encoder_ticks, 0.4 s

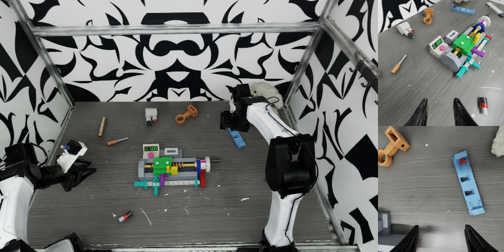R joints 8 112 95 -48 -5 13, 467 -221 139, 40 15 -91, -2 -99 -17, 59. L joints 28 61 48 -54 51 64, 248 281 197, 55 -61 -58, -75 -66 -1, 30. Camera -130 -47 861, 64 -1 -77, -1 -100 0
2144,3322,3124,1497,1991,2200,59,2368,2744,2599,1433,2634,2775,30

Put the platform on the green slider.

2108,3492,3308,1393,2019,2015,58,2368,2744,2599,1433,2634,2775,30
